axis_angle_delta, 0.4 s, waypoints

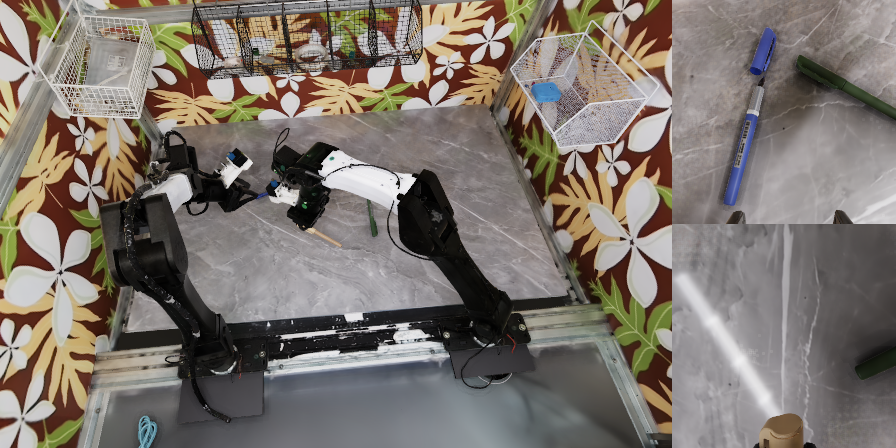R 300 97 72, -4 22 -98, 83 -53 -15, 17. L 405 237 99, 38 -66 -64, -84 -54 6, 37. Camera -169 43 857, 51 -3 -86, -9 -100 -2

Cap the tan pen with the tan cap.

right position: -0.8 -2.1 -2.8; rotation: -0.34 -0.17 0.92 33.5; gripper: 0.0
left position: 1.2 1.7 -3.4; rotation: 0.73 0.35 -0.58 11.6; gripper: 3.7
